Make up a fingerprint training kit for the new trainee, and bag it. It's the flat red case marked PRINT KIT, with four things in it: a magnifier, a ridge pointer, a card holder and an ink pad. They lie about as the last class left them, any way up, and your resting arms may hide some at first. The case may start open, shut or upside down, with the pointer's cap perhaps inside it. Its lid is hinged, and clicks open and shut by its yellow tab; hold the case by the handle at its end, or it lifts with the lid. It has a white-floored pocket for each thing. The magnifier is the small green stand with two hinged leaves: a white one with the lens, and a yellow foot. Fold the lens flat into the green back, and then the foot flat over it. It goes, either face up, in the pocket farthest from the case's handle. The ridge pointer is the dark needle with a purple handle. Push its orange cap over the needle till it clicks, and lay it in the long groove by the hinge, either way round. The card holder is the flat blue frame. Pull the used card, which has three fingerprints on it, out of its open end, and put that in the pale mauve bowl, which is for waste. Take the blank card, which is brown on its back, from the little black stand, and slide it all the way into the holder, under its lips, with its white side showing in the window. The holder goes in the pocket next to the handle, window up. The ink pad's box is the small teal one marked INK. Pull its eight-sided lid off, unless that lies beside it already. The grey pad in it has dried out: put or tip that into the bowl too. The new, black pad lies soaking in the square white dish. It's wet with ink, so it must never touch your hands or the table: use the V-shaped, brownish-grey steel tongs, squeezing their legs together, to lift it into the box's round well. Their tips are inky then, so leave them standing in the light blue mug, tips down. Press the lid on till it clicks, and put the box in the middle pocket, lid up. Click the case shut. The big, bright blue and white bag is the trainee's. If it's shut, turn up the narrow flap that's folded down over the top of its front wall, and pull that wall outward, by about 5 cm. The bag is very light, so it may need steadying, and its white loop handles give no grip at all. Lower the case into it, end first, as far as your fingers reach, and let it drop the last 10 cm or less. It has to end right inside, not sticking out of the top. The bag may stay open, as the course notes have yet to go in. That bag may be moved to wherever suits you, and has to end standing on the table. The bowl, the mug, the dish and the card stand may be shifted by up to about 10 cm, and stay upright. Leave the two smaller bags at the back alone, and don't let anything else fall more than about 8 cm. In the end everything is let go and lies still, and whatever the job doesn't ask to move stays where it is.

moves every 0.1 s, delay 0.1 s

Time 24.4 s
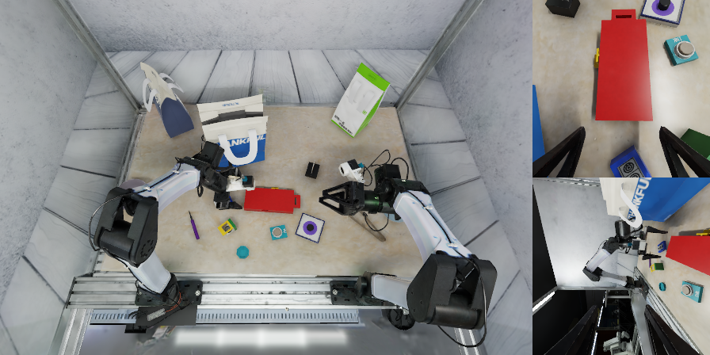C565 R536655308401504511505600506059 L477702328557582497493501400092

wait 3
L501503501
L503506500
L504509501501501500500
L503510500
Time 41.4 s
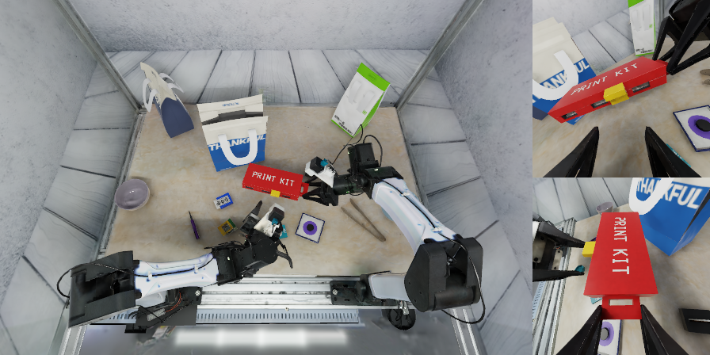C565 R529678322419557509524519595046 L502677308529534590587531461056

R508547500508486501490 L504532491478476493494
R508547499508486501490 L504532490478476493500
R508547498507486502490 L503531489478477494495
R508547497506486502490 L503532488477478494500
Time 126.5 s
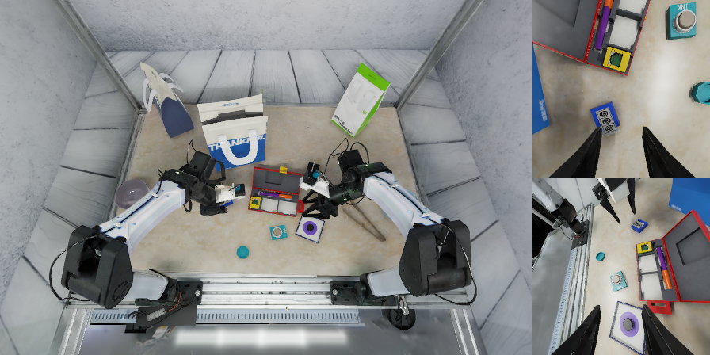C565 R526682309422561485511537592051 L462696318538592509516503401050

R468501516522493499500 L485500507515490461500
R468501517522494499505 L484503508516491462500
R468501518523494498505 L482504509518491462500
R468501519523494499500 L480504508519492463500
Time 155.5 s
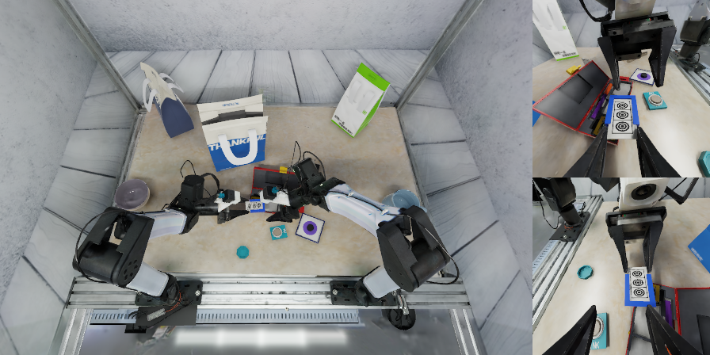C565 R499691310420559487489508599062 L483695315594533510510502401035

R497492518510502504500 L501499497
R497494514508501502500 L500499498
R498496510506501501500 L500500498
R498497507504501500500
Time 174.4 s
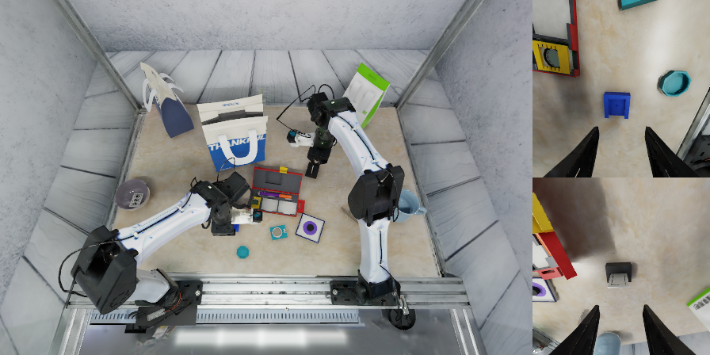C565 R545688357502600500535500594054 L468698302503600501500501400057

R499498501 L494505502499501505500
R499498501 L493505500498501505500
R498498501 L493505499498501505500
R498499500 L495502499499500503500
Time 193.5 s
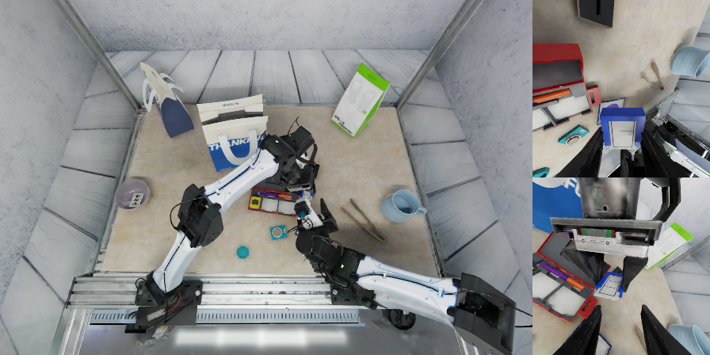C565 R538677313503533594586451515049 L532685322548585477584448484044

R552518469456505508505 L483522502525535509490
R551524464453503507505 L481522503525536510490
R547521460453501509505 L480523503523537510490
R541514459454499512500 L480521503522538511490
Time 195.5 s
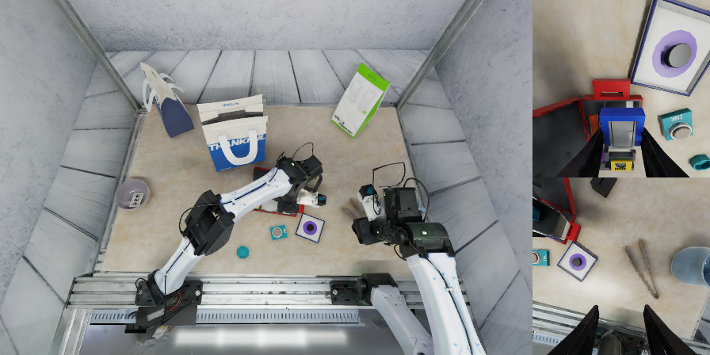C565 R570679294492594532597500524056 L518704319505600499485500401044

L495506505502501504490
L496506503501500503490
L497505502
L499502501
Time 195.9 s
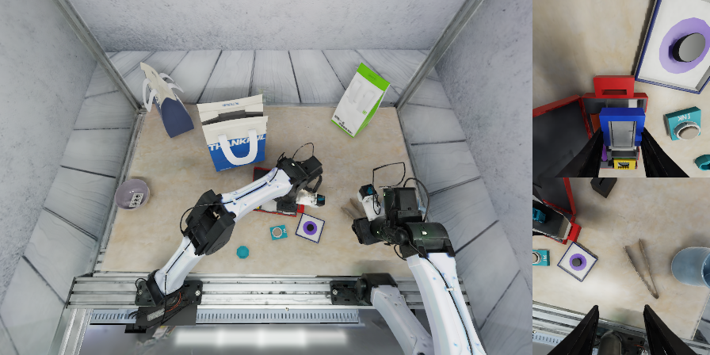C565 R570679294492594532597500524056 L517705320502600501484501401044

hold
hold
hold
L501498500
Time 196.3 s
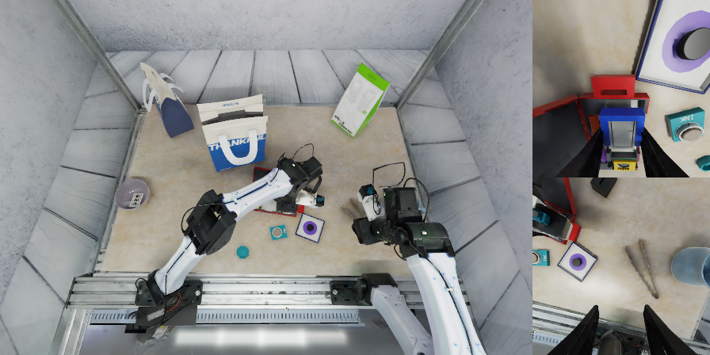C565 R570679294492594532597500524056 L517706320501600501484501401044

L501498500
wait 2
L502501499
L504504499500501500490
L504504499
L504504499
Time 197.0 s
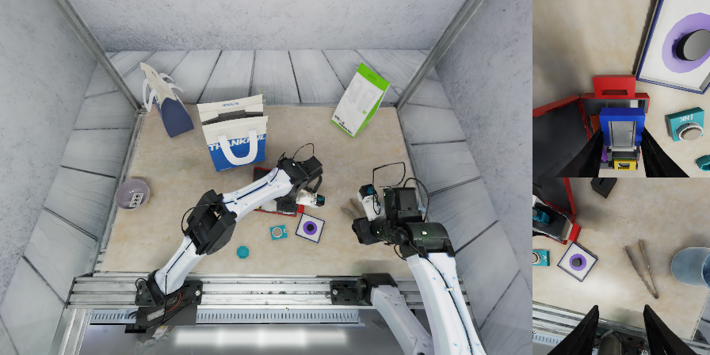C565 R570679294492594532597500524056 L517705320501600501484501401044

L502503498
L502501499
L502501499
L502501499
L502501499
hold
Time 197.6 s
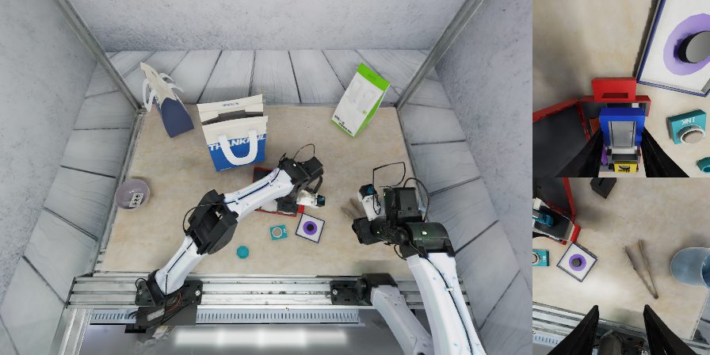C565 R571679294492594532597500524056 L518706320501600501483501401044

hold
hold
L500502500
L500505500500500501490
L499507499
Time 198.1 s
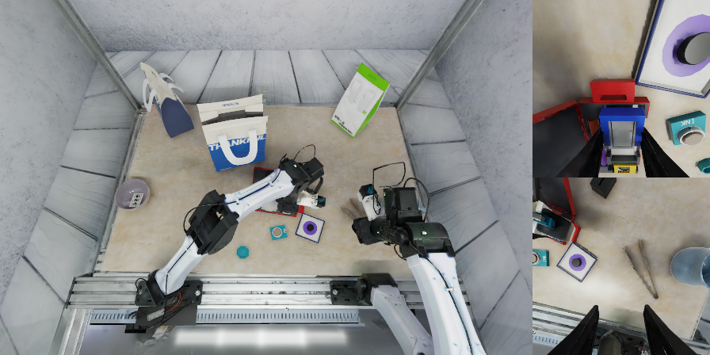C565 R571679294492594532597500524056 L518706320501600501483501401044

L498510498499500502490
L497510499499500503490
L496511499498500503490
L496511498498500503490
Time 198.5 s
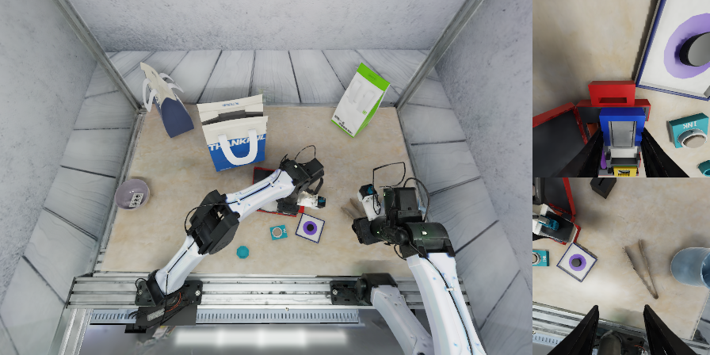C565 R571679294492594532597500524056 L518707320500600501483501402044

L496511498
L496511498
L496511498
L496511498
L500500500500500500490
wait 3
L498499500
L497497501
L497497500
L497497500
L497498500
L497498500
L497498500
L497498500
L498498500
L498498499
L498498499
L498498499
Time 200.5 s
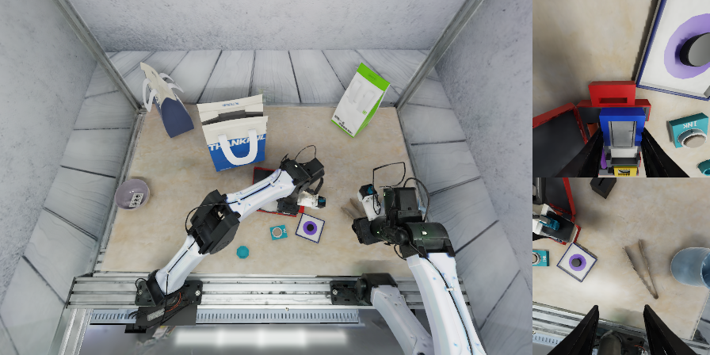C565 R571679294492594533597500524056 L518707320500600501483501402044

L498498499
L499498498
L499498498
L499498499
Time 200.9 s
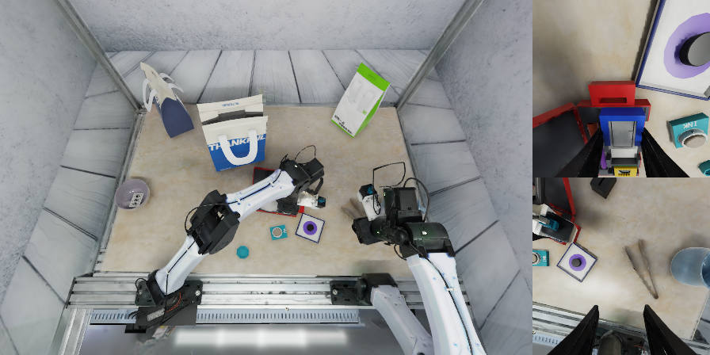C565 R571679294492594533597500524056 L518707320500600501482501402044

L498498499
L498498499
L499498499
L499498499
L499498499
hold
L502497502
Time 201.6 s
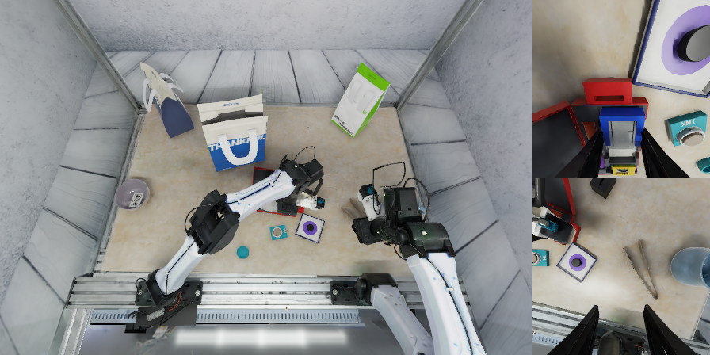C565 R571679294492594533597500524056 L517708319499600500482500402044

L502497502
L503497502
L503497501
L503497502
L502500501
L501502501500500500490
L500505501
L500507500499500501490
L499509500
L499511499
L499511499
L499511499
L499511499
L499511499
L499509499
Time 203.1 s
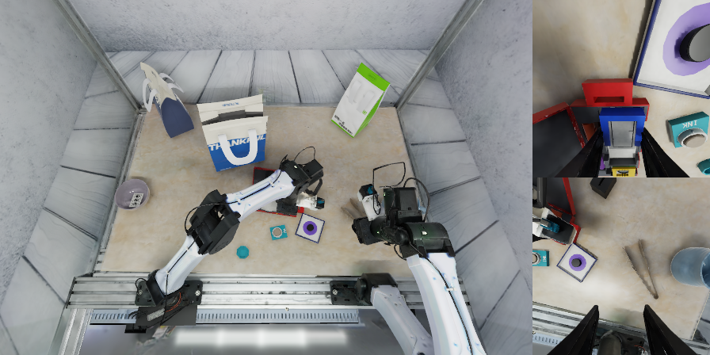C565 R571679294492594533597500524056 L517708319499600500482500402044

L500508499
L500506499
L500506499
L500505499
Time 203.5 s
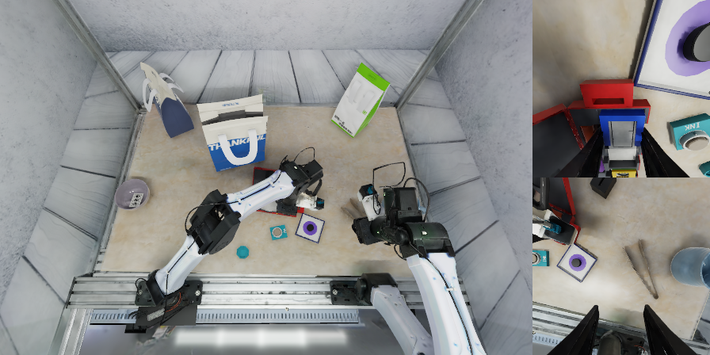C565 R571679294492594533597500524056 L517709319499600500482500402044

L500503499
L499502499
L499502499
L499502499
L499502499
L499502499
L499502499
L499502499
L499502499
L499502499
L499502499
L499502499
L500502499
L500500500
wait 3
L500500500500500500514
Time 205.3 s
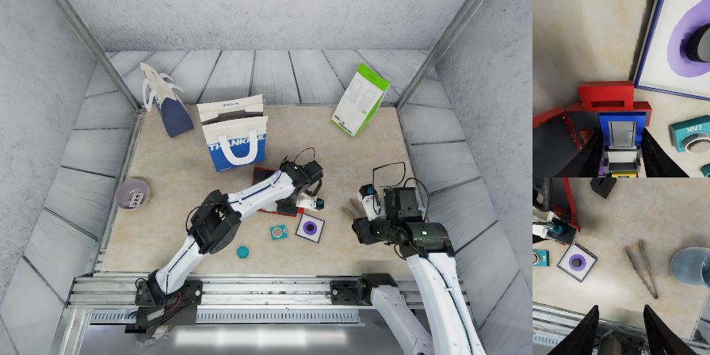C565 R571679294492594533597500524056 L517710319499600500482499402044

L500500500500500500509
L500500500500500500508
L500498501
L500498501
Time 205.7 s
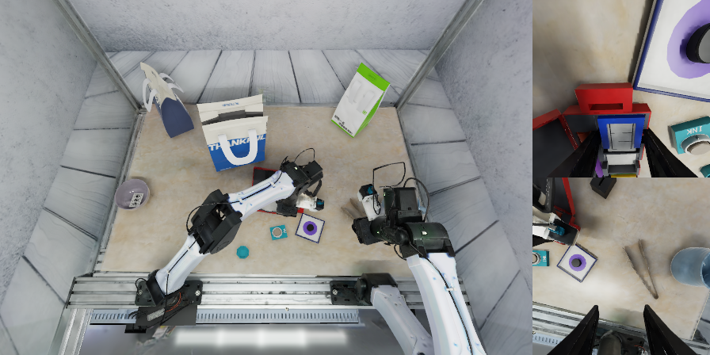C565 R571679294492594533597500524056 L517710319498600499482499402053

L500498501
L500498501
L500498501
L500487501
L500476501
L500466501
L502459502
L500462500502499495500
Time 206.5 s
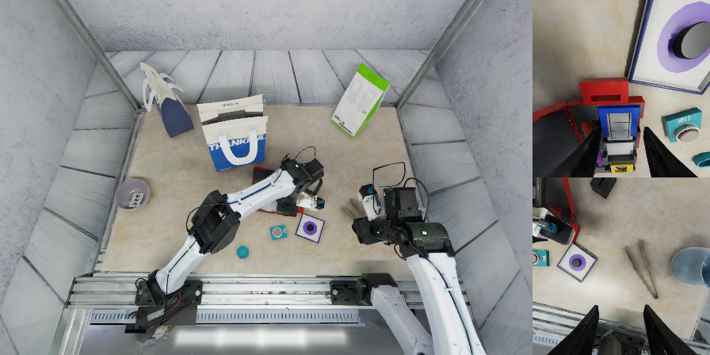C565 R571679294492594533597500524056 L517706318497600498482497402053

L497468497502498493500
L492476491502496487500
L494474491504494478500
L498473493507492471500
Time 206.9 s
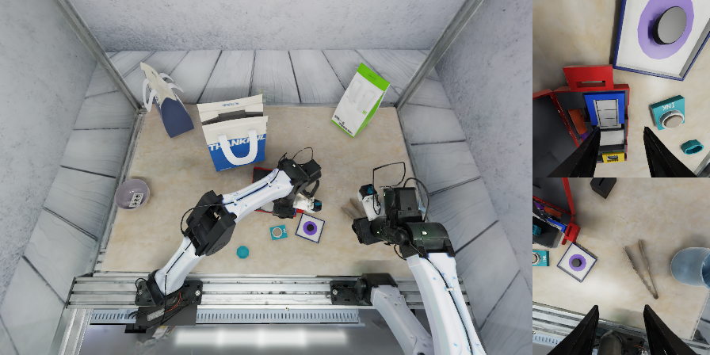C565 R571679294492594533597500524056 L511705314495600494483493402053

L507474499509490465500
L512478501510490464500
L514481501509490463500
L515480501509491463500
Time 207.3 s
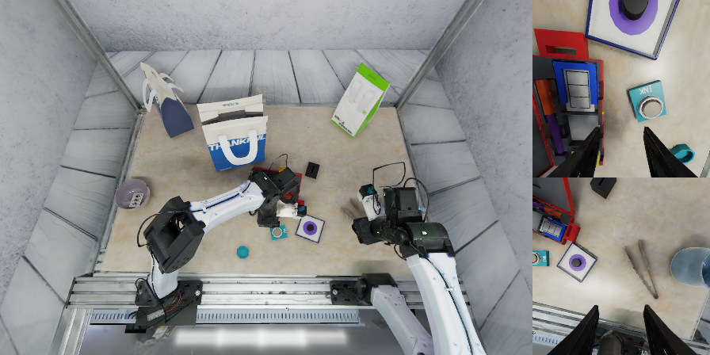C565 R571679294492594533597500524056 L503705306515599494491496400053

L515478501509491463500
L515476502510491462505
L515474502510490462505
L513474502510490462500
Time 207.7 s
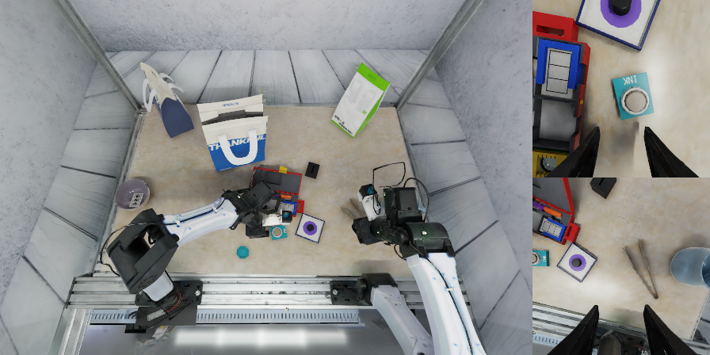C565 R571679294492594533597500524056 L498708300537593497500497400056

L514472503510491462500
L514471504511492464500
L516468506511493466500
L515468507510494470500
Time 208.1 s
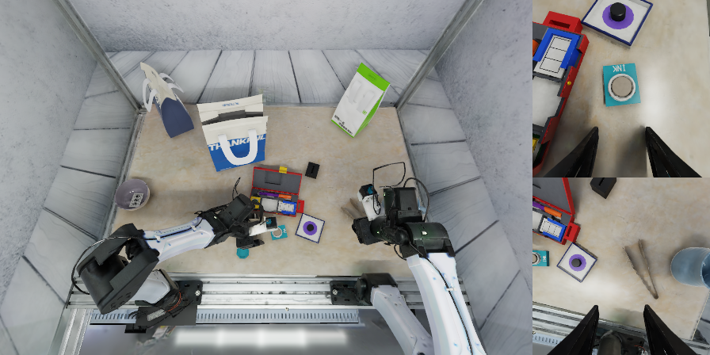C565 R571679294492594533597500524056 L494711295556583503509497400057

L516468510509496476500
L515469510508496478500
L513470509508497480500
L510472507508497480500
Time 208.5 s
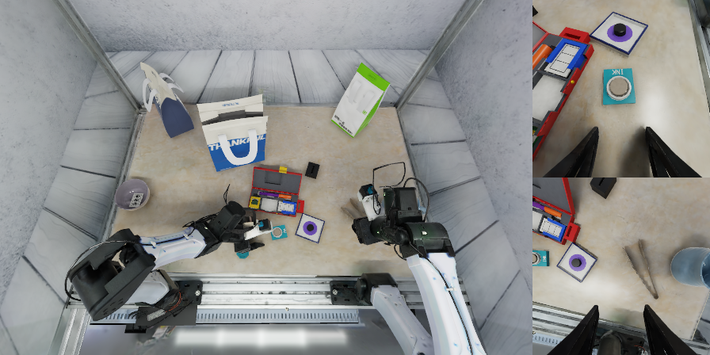C565 R571679294492594533597500524056 L494710293568572508515497401057

L509472506508497480500
L508473505508497481500
L508473506508497482500
L509474507507498485500
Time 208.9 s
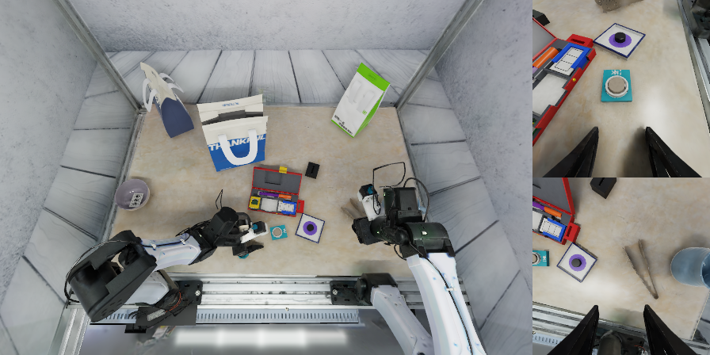C565 R571679294492594533597500524056 L493710292575565511518496402057

L510474509507498488500
L510474510507499489500
L510474510507499490500
L509475510508500491500
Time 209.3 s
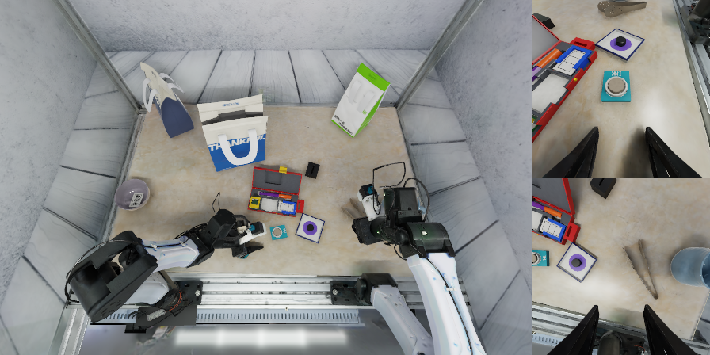C565 R571679294492594533597500524056 L493710292577562512519496402057

L508478509507500492500
L507483507506500494500
L504490504503500496500
L502495502
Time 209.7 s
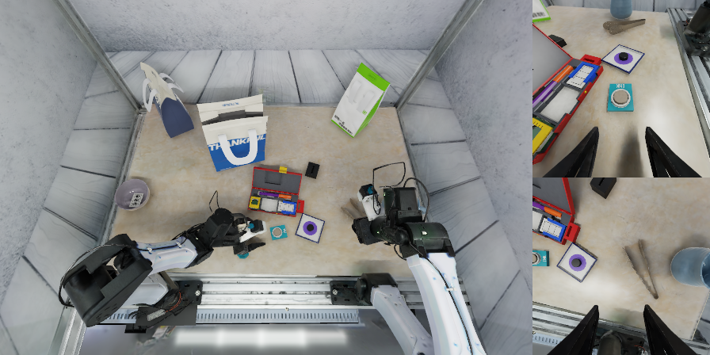C565 R571679294492594533597500524056 L495705294581557515519499402057

L501498501
hold
hold
hold
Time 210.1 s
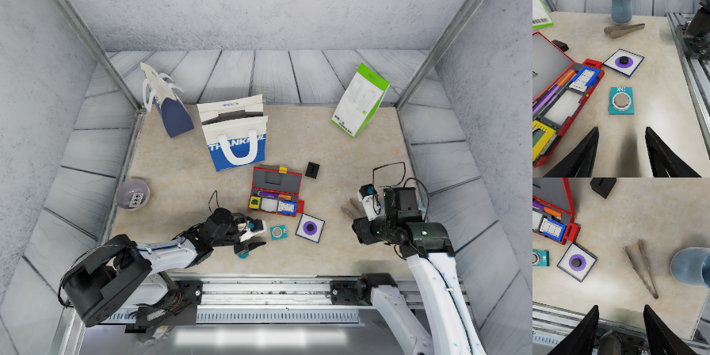C565 R571679294492594533597500524056 L496704294582555516519500402057

L505505501
L510509502
L515513504
L516513506
L515506507
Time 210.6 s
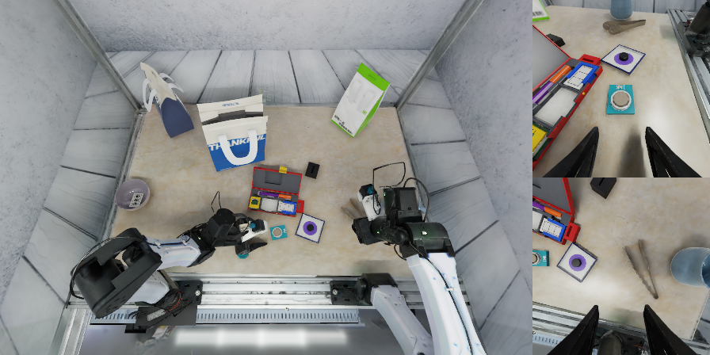C565 R571679294492594533597500524056 L497707294581556515519498402057

L515502508503498499500
L514503507503498499500
L513505507502498500500
L512506507
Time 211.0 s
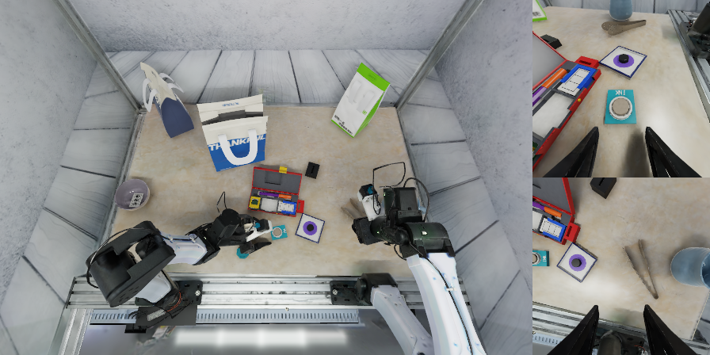C565 R571679294492594533597500524056 L500708295582555515519498402057

L512505507
L512506506
L510506505
L507505504
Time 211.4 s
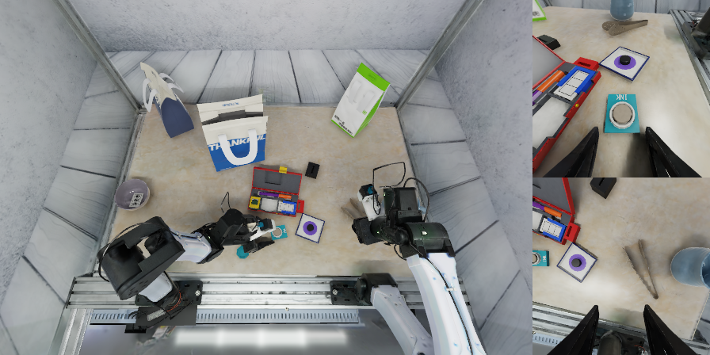C565 R571679294492594533597500524056 L503710296582555516520498402057

L505503504
L504502503
L504503503
L503503502
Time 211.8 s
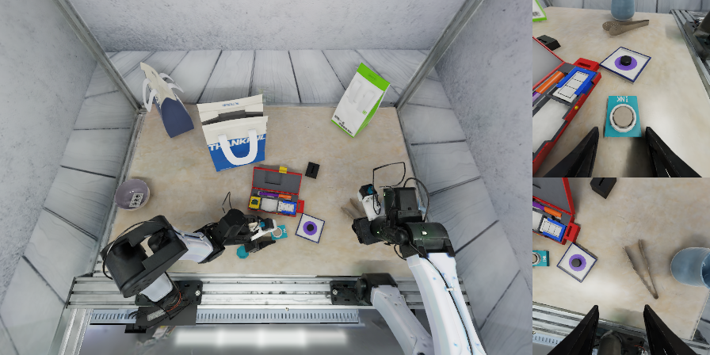C565 R571679294492594533597500524056 L504710296582555516520499402057

L502503502
hold
hold
hold
